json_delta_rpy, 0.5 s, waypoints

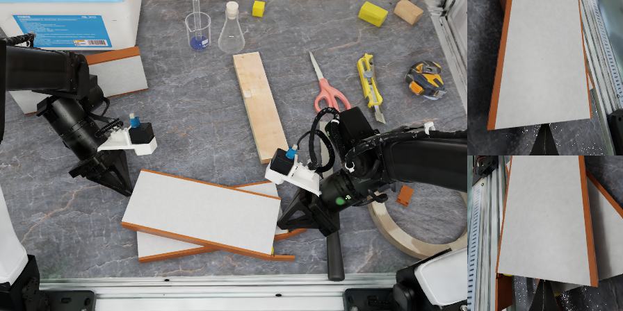R 143 -113 41, -22 71 -67, 85 -20 -49, 0. L 207 170 40, -53 -54 -66, -84 20 51, 0. Camera -119 -8 727, 50 -2 -87, -1 -100 2

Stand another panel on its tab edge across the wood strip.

{"right": {"position": {"x": 3.8, "y": 11.7, "z": 4.5}, "rotation": {"roll": 1.4, "pitch": -1.0, "yaw": 0.0}}, "left": {"position": {"x": -0.1, "y": -12.2, "z": 3.5}, "rotation": {"roll": -0.3, "pitch": -0.4, "yaw": 0.0}}}
